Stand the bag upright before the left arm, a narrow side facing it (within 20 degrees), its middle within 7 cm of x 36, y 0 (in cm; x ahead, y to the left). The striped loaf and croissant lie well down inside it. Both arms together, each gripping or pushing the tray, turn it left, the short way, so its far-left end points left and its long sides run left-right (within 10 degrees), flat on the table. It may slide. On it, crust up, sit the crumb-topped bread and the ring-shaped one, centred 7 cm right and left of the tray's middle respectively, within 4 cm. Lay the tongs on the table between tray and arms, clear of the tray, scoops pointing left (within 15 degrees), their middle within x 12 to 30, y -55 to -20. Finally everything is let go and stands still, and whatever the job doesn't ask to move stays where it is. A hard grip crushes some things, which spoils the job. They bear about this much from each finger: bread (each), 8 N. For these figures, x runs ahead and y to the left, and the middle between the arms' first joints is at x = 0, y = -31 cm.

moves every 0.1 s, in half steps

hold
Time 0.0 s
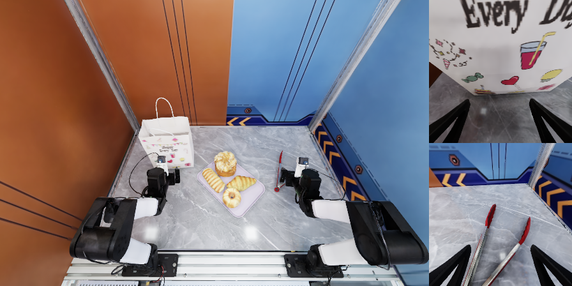C550 R592681360513545588599498486095 L434680362489543589599508508094

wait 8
R481518487487496500495 L504510480480510509481
R462536471472492502495 L507518462461520516481
R421526466468482502495 L505458467463526524490
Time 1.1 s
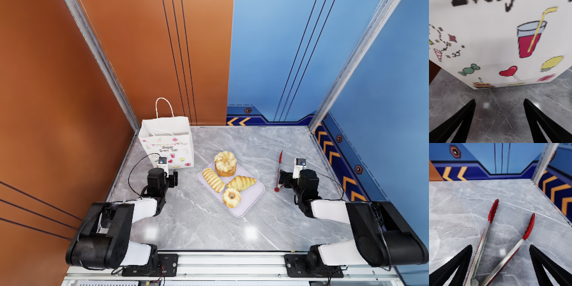C550 R588685358510551585599497490091 L434682359491552585599513503076

R389504470468474502495 L501394484474530525500
R367476484477468502495 L503354492482536528500
R363464490481468502495 L502354486478538530500
R390478487479476498495 L506370475474544534500
